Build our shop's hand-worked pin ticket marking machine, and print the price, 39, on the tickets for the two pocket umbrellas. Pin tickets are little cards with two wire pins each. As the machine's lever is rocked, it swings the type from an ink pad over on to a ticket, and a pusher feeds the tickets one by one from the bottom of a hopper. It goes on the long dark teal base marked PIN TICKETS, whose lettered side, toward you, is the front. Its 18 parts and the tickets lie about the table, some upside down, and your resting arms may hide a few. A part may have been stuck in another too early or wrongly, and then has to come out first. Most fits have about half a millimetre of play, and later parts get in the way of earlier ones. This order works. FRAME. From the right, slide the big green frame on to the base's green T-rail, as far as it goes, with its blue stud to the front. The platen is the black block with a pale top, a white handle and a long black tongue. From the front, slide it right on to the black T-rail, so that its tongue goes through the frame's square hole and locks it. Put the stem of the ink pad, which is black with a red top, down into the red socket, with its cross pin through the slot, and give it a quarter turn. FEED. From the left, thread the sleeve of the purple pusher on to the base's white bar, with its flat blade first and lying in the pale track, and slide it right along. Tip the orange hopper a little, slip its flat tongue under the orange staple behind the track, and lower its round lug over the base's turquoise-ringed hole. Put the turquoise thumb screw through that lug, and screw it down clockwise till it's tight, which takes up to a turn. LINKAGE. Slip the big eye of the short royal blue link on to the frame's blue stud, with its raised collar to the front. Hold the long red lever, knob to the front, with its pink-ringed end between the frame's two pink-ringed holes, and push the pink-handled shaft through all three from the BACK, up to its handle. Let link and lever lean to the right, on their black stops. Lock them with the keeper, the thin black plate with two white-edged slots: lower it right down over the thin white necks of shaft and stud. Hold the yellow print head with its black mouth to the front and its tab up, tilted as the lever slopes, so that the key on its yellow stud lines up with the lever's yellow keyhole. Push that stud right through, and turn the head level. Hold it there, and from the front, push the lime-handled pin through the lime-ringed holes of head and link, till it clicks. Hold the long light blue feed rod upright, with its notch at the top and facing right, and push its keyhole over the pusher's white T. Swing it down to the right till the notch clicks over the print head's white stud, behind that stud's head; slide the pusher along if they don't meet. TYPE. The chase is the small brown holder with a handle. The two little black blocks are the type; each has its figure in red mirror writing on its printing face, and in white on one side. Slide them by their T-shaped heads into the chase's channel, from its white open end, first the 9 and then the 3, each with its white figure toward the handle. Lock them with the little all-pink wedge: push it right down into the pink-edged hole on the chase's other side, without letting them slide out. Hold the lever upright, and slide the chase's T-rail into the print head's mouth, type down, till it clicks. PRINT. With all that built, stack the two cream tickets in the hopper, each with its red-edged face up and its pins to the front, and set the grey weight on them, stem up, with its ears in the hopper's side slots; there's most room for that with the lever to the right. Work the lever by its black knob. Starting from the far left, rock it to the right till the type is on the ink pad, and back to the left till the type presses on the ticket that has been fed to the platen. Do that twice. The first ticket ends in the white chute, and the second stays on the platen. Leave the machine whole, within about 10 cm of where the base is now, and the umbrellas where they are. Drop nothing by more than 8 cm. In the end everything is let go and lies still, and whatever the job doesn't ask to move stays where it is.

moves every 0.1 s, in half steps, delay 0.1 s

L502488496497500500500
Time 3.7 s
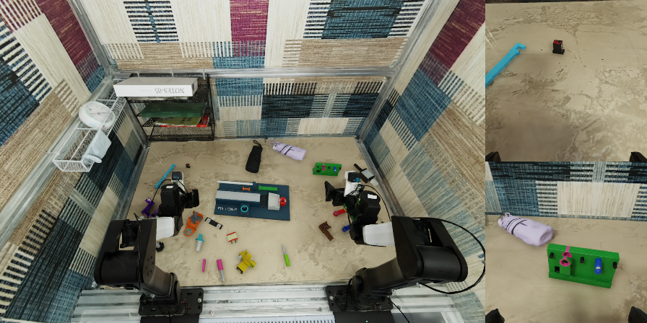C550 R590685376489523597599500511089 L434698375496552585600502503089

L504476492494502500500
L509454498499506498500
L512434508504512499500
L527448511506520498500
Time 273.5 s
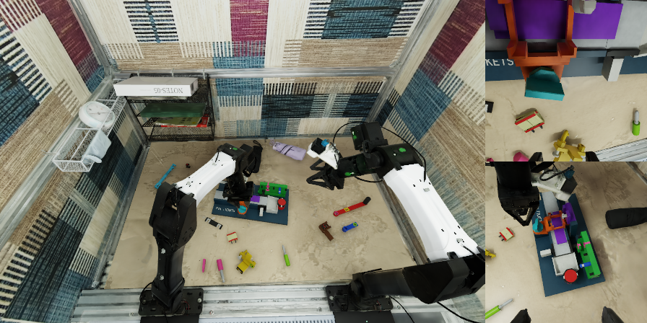C550 R549642353433569528539500592052 L496686350516597484598483497029

L495466525520444520500
L495464525521442519500
L497462524523442518500
L497462524524442516500
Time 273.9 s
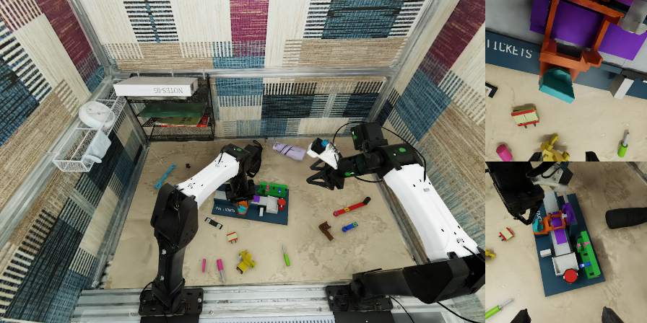C550 R549642353433569528539500592052 L495685350509599489598494521029

L496460527526442515500
L496460527527442514500
L496460527529442512500
L496458527529442512500
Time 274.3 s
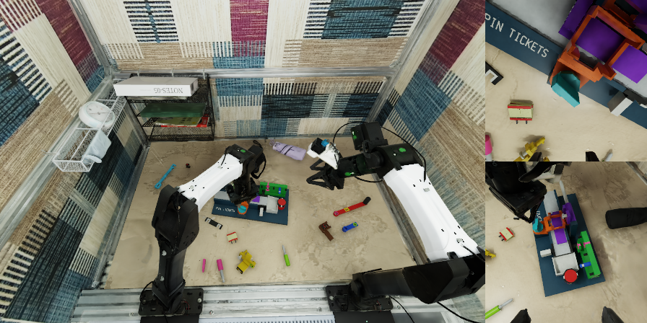C550 R549642353433569528539500592052 L495684351502600496589500545029

L496456527530440511500
L495456528531440508500
L494458526531440508500
L494456524532442507500
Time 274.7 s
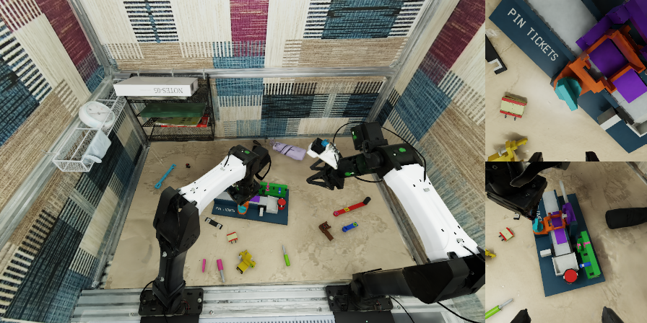C550 R549642353433569528539500592052 L495682351495600504574501567029

L495454525535442504500
L497462524534444506500
L498468525532446507500
L499490524526454509500
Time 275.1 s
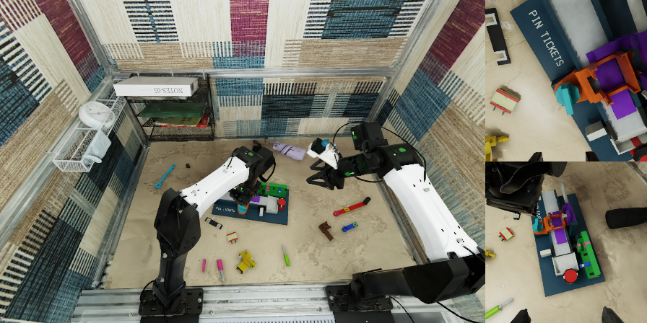C550 R549642353433569528539500592052 L496680352490599511556497583029

L500510521519462513500
L497518518513474512500
L496528517507482515500
L494524515505490512500
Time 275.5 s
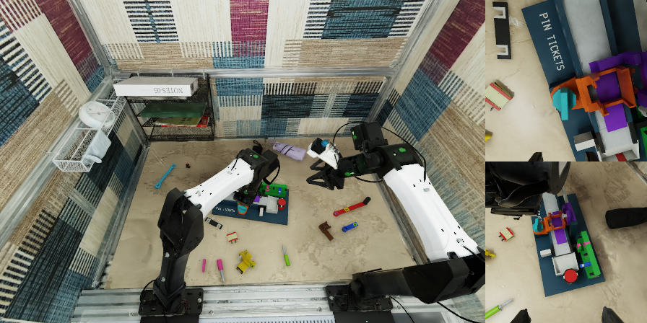C550 R549642353433569528539500592052 L496682352484598513543496590029

L494522515505494512500
L495520512503498510500
L495520512503498510500
L495518512503498510500
